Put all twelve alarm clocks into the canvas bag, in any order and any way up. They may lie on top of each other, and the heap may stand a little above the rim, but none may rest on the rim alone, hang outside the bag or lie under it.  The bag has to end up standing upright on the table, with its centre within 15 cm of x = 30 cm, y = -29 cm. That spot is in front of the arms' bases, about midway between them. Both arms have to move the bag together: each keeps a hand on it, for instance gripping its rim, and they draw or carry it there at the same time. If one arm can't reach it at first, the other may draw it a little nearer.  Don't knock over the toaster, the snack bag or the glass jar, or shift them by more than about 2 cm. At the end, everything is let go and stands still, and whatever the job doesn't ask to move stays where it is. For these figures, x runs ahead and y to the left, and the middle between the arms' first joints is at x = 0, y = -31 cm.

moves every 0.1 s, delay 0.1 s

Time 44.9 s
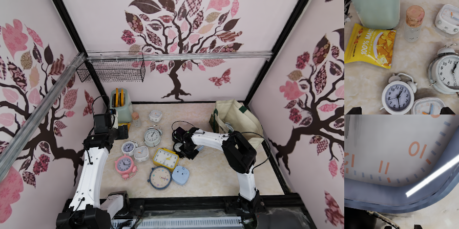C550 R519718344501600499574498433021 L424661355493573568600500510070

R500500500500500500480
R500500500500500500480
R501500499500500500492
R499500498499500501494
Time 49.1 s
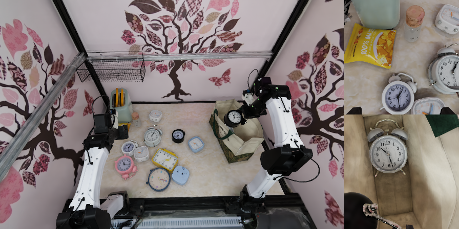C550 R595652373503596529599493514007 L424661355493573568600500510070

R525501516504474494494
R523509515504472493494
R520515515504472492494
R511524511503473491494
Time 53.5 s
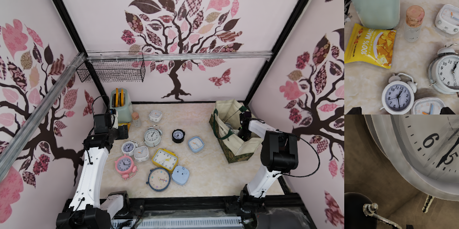C550 R602711368512598514547482587007 L424661355493573568600500510070

hold
R500499500500500500514
R500498500500500500514
R500499500500500500512
hold
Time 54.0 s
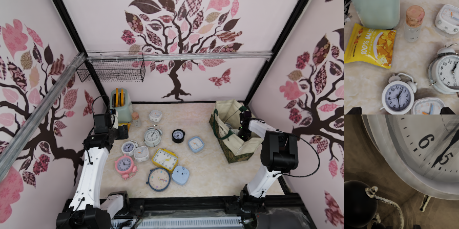C550 R603711369513598514547481587020 L424661355493573568600500510070

hold
hold
R500490498
R500480498
R498464500501500501500
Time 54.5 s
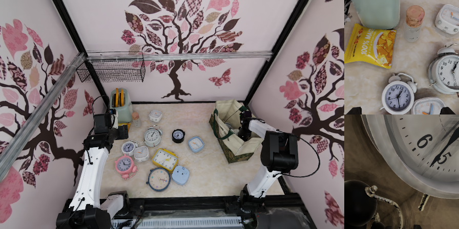C550 R603710369513598514547481587020 L424661355493573568600500510070

R496453501
R493449499500498502500
R489450497499497503500
R487453493497496505500
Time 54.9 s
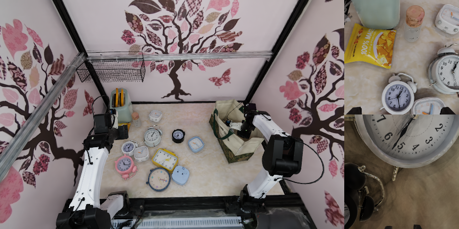C550 R602694373513597520546476585020 L424661355493573568600500510070

R485454492497496506500
R482455489497495506500
R477456487498494506500
R470455483498492506522
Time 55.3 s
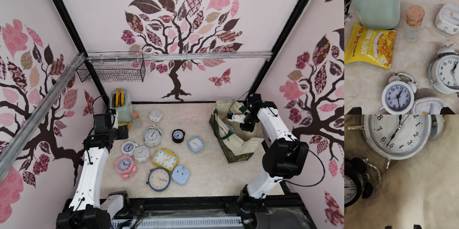C550 R599677373510597523543475587020 L424661355493573568600500510070

R465454481499492506522
R456455476499491506512
R450457472499490507500
R449472471498491506500
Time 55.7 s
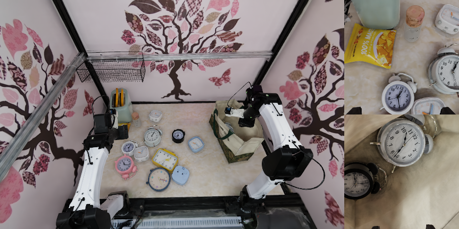C550 R588661370504596528535473590041 L424661355493573568600500510070

R452485473497493506500
R456495475496494505500
R470500484496497504500
R470505485496498504500
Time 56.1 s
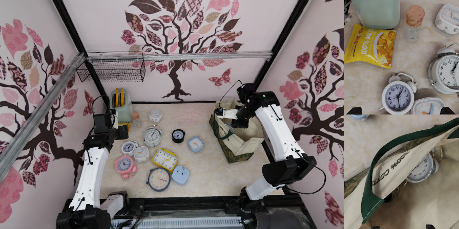C550 R573653362497596529525473593041 L424661355493573568600500510070

R467507484496498503500
R459509481497496503500
R469508485497498503500
R472511486496499502500
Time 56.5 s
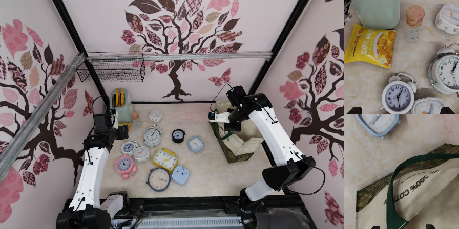C550 R563653358494596527519475595041 L424661355493573568600500510070

R470514488496499501500
R463518485496497501500
R470515489497498501500
R471515491498500501500
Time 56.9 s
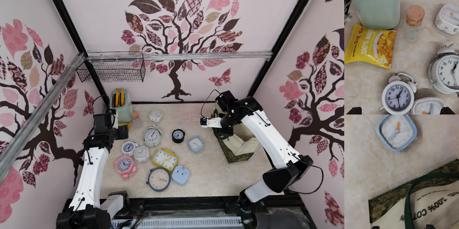C550 R552656351491597522512479597041 L424661355493573568600500510070

R469515491498500501500
R463518487497498501500
R470516490497499501500
R471519492497499501500
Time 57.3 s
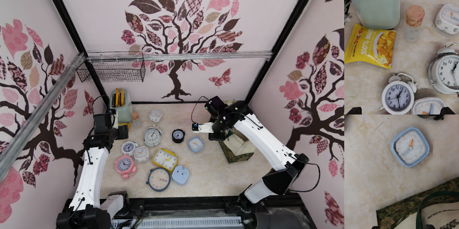C550 R543658346490597521508480598041 L424661355493573568600500510070

R468522492496499500500
R461526488495497500500
R468524492495499499500
R469527493495500499500
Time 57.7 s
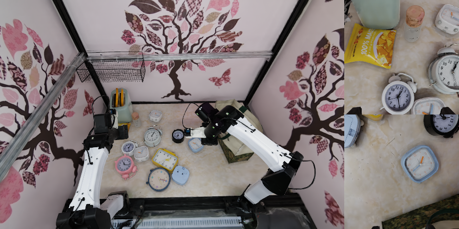C550 R532662341487597519502481598041 L424661355493573568600500510070

R467527491495499499500
R461530487495497499500
R469527490495498499500
R469528491495499499500
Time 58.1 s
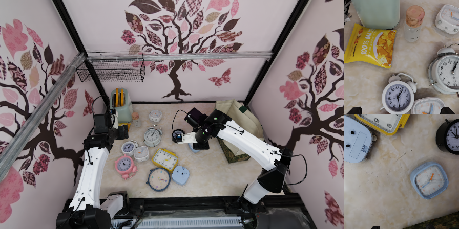C550 R523666336487598516497484599041 L424661355493573568600500510070

R467528489495499500500
R460531485494497500500
R467527488494498500500
R467527488494499500500
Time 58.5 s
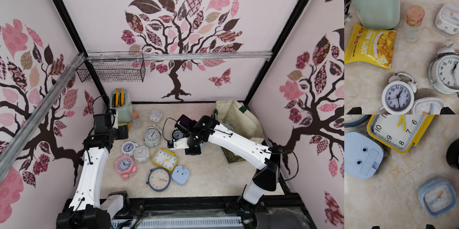C550 R514672332487598512492486599041 L424661355493573568600500510070

R465526488495499500500
R459527484495497501500
R465523487495498501500
R466524488495498501500
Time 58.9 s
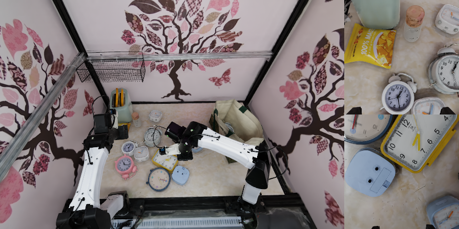C550 R505678327487599509487490599041 L424661355493573568600500510070

R464524487495498502500
R458527483495496502500
R466525485495497501500
R466525486495498501500
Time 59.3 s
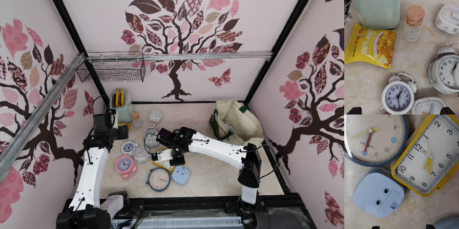C550 R495683322486599505482492598041 L424661355493573568600500510070

R465526486495498501500
R461528483495497501500
R467527484495497500500
R472526485495498499500
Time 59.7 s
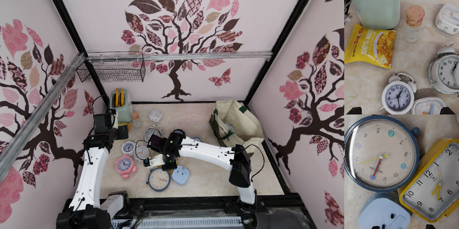C550 R486688317485599502477494597041 L424661355493573568600500510070

R476522489495499500500
R478521490495499500500
R481521489495499500500
R483521490496499499500
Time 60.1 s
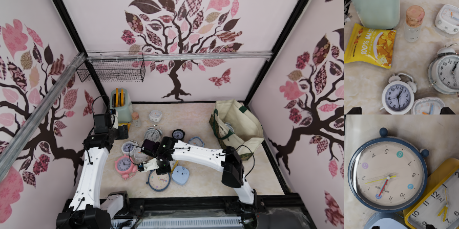C550 R480691314485599500474496597041 L424661355493573568600500510070

R485520491496499499500
R486518493496500499500
R488518493496500499500
R488519493496500499500
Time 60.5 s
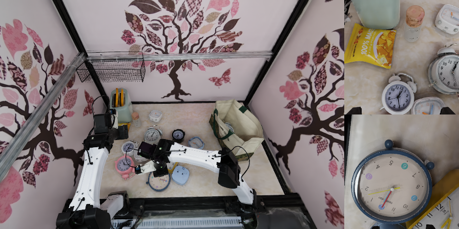C550 R476693312484599499473497596041 L424661355493573568600500510070

R489519492496500499500
R490518493496500499500
R492517495497500498500
R493516496497501499500
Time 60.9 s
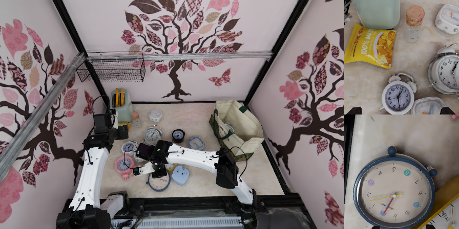C550 R474694311484599498472498596042 L424661355493573568600500510070

R495515497497501498500
R496516497497501498500
R497516497497501498500
R497514497497501498500
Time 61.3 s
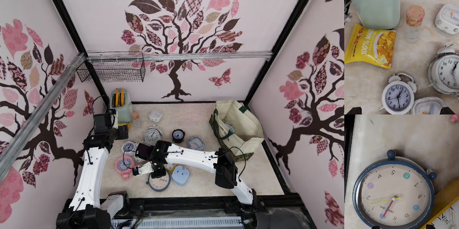C550 R474695311484599497472498596042 L424661355493573568600500510070

R498509497
R499503498
hold
hold
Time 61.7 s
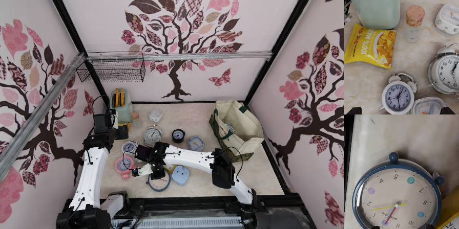C550 R473698310486599495473501596042 L424661355493573568600500510070

hold
hold
R490501496
R480504492501499500500
R469510487500498500500
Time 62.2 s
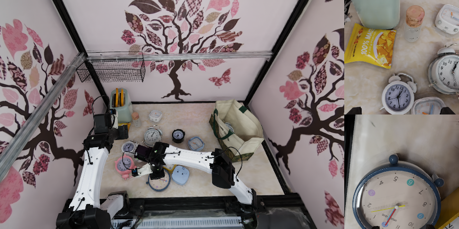C550 R471698310484599495473500596042 L424661355493573568600500510070

R469518483500498497500
R480518486500499496500
R487525490500500495500
R493528494500500495500
